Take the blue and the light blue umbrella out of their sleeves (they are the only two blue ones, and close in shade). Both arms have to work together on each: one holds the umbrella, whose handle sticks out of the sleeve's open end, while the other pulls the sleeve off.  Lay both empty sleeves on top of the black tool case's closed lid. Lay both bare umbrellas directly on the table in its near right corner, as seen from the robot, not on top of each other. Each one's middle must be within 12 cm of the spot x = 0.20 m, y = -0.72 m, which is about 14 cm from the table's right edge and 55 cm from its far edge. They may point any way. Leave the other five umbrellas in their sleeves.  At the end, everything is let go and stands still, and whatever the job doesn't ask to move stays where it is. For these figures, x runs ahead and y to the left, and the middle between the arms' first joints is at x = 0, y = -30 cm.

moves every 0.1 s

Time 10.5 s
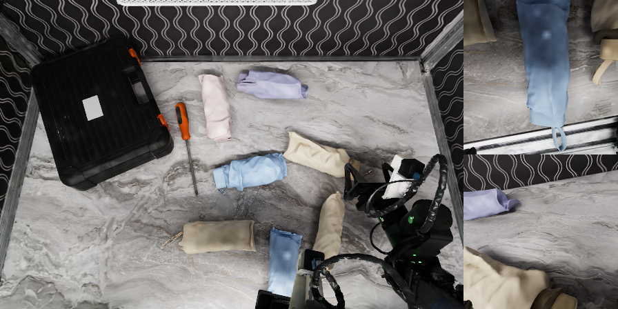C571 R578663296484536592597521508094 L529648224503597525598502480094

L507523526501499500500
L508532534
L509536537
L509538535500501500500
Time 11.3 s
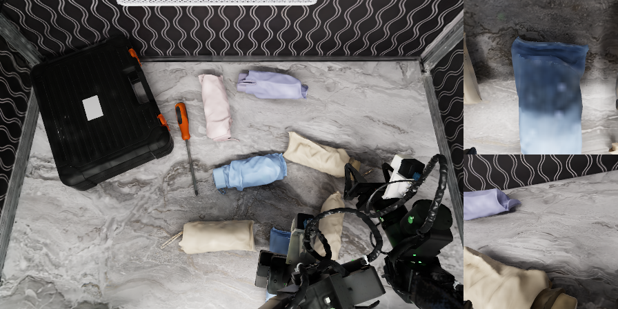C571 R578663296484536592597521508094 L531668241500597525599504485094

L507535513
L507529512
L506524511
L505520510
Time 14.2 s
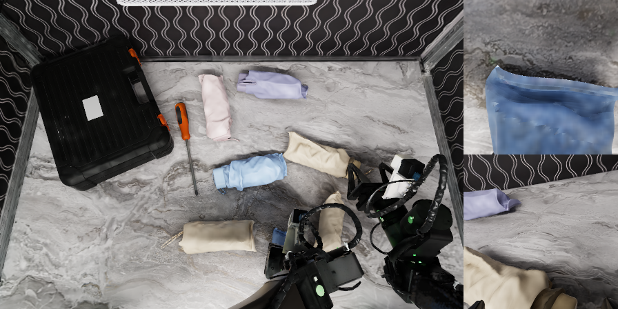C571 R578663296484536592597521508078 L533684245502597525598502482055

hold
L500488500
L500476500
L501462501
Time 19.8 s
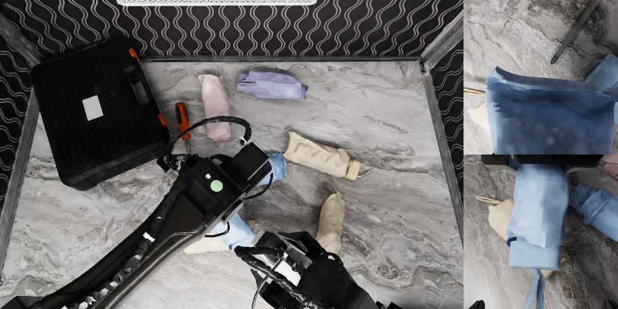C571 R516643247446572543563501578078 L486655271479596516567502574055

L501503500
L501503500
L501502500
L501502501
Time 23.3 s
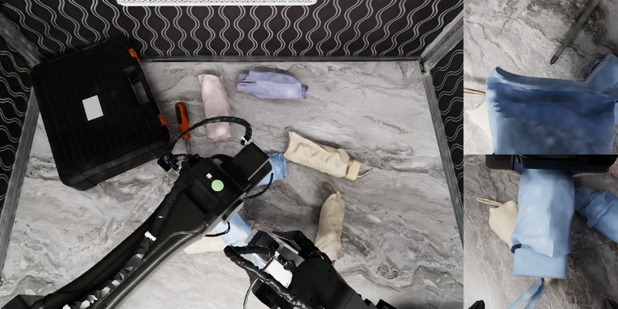C571 R513645248446573543563500578078 L487656271479596516567502574054

R487520506500504501500
R492518507501504501500
R493515508501504501500
R493516508
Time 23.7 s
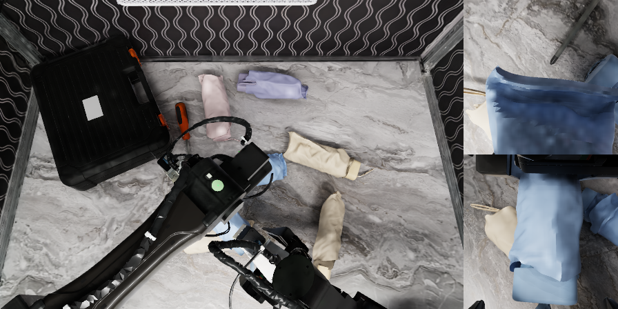C571 R509649250447572545565500576078 L487656271479596516567502574054

R494517506
R496516504
R497515503
R497515503
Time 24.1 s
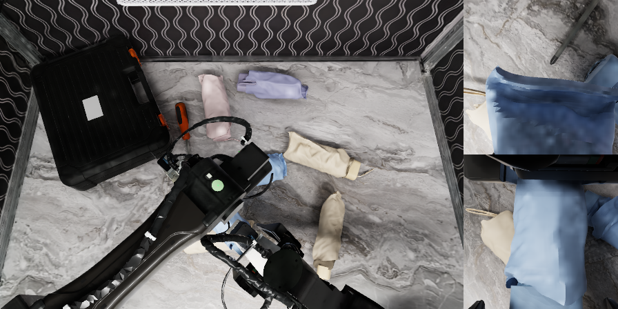C571 R507651252447572546565500576078 L487656271479596516567502574054

R498515502
R498515502
R500513500
R502512499
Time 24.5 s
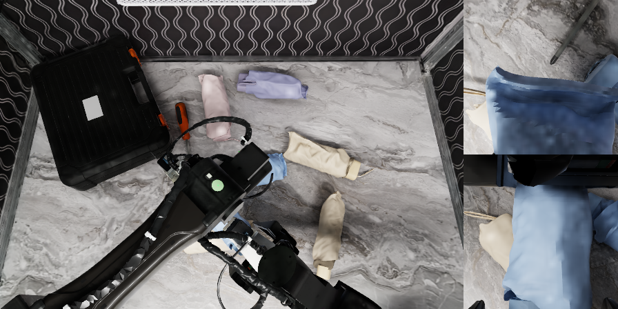C571 R505653253447572546565500576078 L487656271479596516567502574054

R503511498
R504511498
R504511498
R504511498
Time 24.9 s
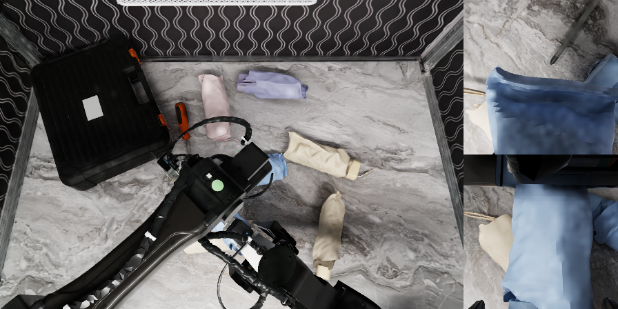C571 R505654253447572546566500576078 L487656271479596516567502574054

R504509498
R502505499
hold
hold
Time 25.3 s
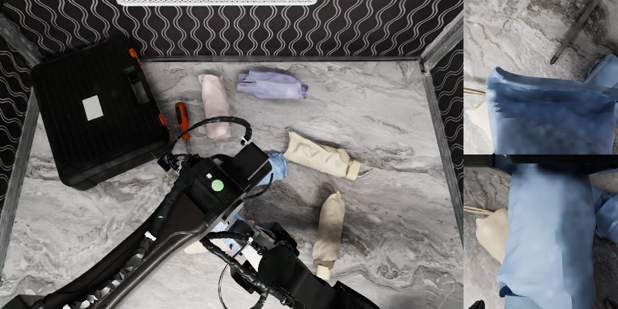C571 R506655253448572545566500575078 L487656271479596516567502574054

hold
R500501500500500500460
R500501500500500500460
R500501500500500500460
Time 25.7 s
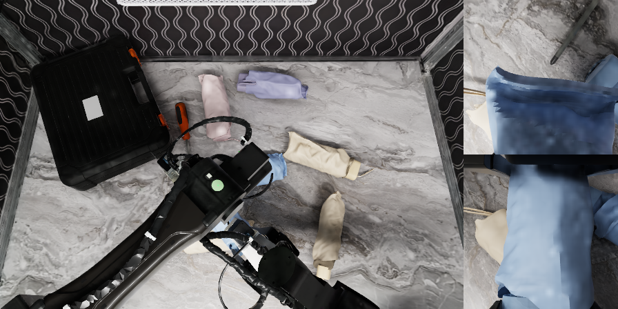C571 R506655253448572546566500575053 L486656271479596516567502574054

R500500499500500500460
R500500499500500500460
R500500499500500500460
R501502498499500499490 L498500501500499501490
R502504497498499498490 L496499503501499502490
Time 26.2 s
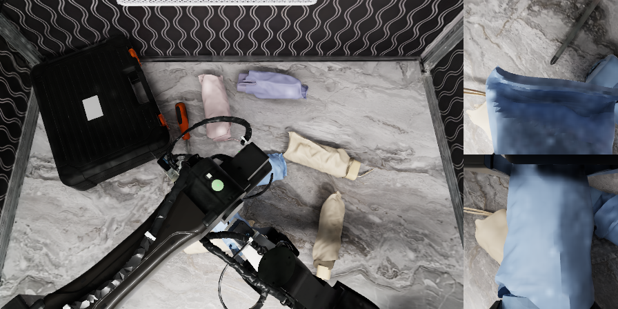C571 R506655253448572546566500575053 L486656271479596516567502574054

R505508496497499496490 L493497506503498503490
R506512494495499495490 L489496509504497504490
R508515492494499493490 L485494512505496505490
R511519490492499491490 L482492515507496506490
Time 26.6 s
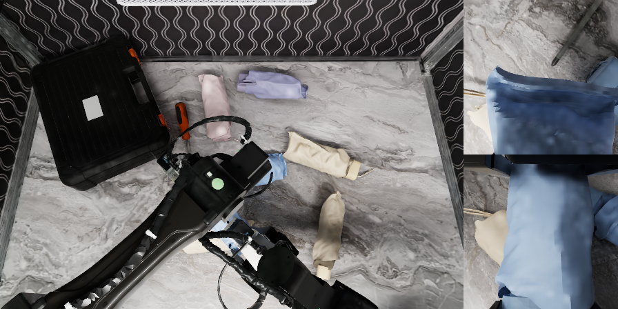C571 R506656253448572546566500575053 L486656271478596516567503574054

R514518488492499490490 L479491518507496506490
R516518486492499490490 L477490521507496506490
R518516484492499490490 L475489523508496506490
R521516482492499490490 L472489525508496506490
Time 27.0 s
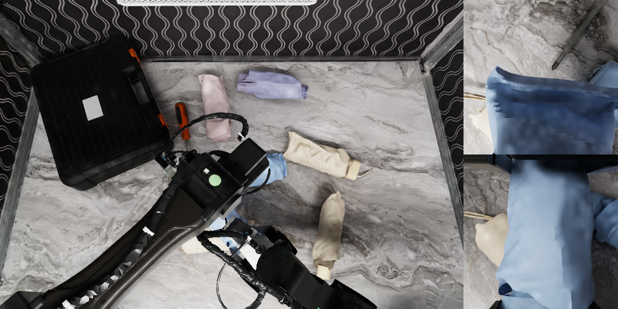C571 R505655254447571546566500575053 L485656272478596516567503574054

R523516480492499490490 L470489527508496506490
R525516478491499490490 L468489530508495505490
R526516477492499490490 L467488530508495505490
R527517476492499490490 L467489530508495505490
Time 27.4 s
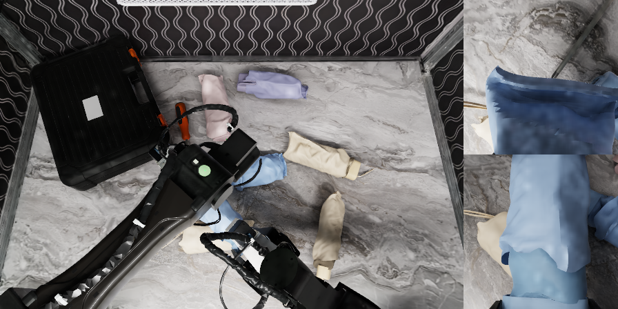C571 R506654253447571547566501575053 L482655275478596515567503574054

R527517476492499489490 L467489530508495506490
R527517475492498489490 L466489531509495506490
R528518474491498489490 L462489533509495507490
R529520472490498488490 L459491534509495508490
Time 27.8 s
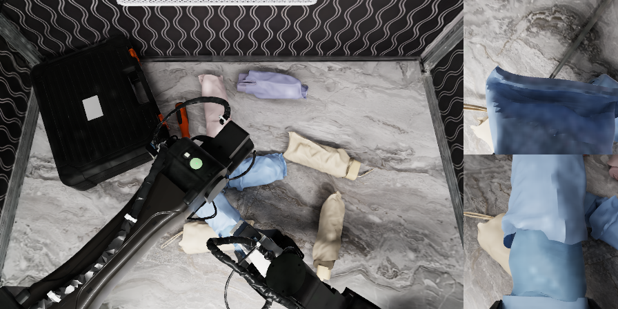C571 R508652252446569548567500574053 L481654277481597514568502574054

R530521472490498487490 L457490536510495508490
R530522472490498487490 L456490537510495509490
R528523473490498487490 L461490533510495509490
R526523475490498488490 L468490529510496509490
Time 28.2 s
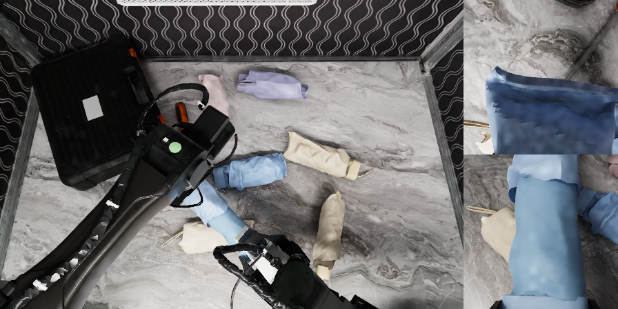C571 R510651250446569548567500574053 L475653281481597514567502575054

R525523477490498488490 L473491526510496508490
R526524477490498488490 L472492526510496508490
R524524478490498488490 L474492525509496508490
R524524478491498488490 L476492524509497507490
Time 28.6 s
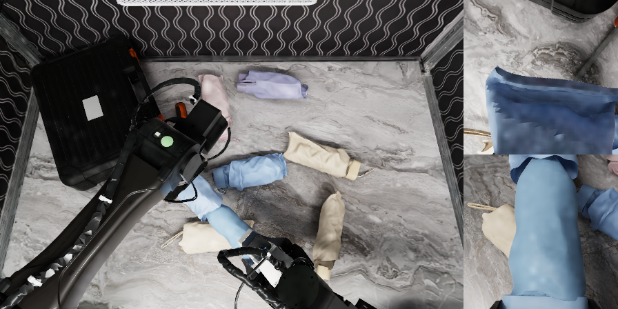C571 R511651248446570548567500574053 L472652284479597515566502576054

R524523479491498488490 L477492523509497507490
R523523479491498488490 L480493520508498506490
R521523481491498488490 L484493518507498506490
R519523483491498488490 L488494514506499505490
